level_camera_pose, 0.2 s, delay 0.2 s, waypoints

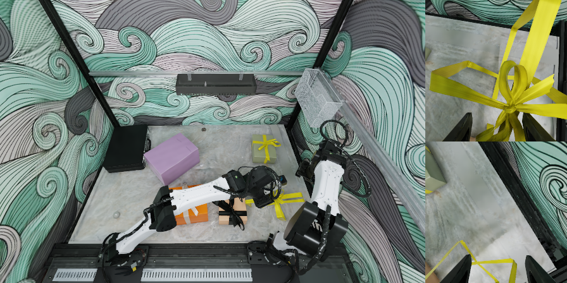R 406 702 389, 18 94 28, 84 0 -54, 62. L 229 731 324, 63 75 17, 23 3 -97, 56. Camera 882, 0 76 65, 100 0 0
R602675347518594528584500446062 L557683331563575517523503403056

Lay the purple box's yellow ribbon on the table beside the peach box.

R602675347518594528584500446063 L568695327569570518523502403050
